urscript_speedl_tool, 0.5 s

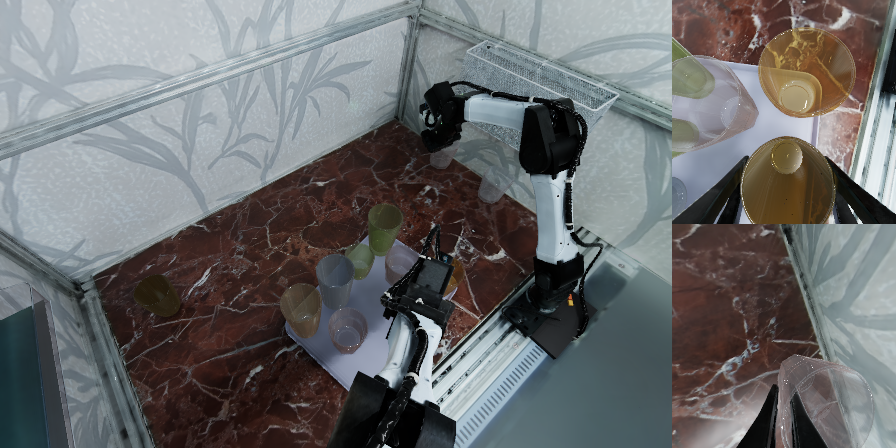R 315 684 824, 5 89 46, 93 -21 31, 14. L 193 682 298, 30 82 48, 85 0 -53, 72. Camera 759, 0 80 60, 100 0 0

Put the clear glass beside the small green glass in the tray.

speedl(in_tool([0.000, 0.000, 0.001, 0.00, 0.00, -0.01]), a=5) # right
rq_move(255) # right
speedl(in_tool([0.000, 0.000, 0.000, 0.00, 0.00, 0.00]), a=5) # left
rq_move(74) # left
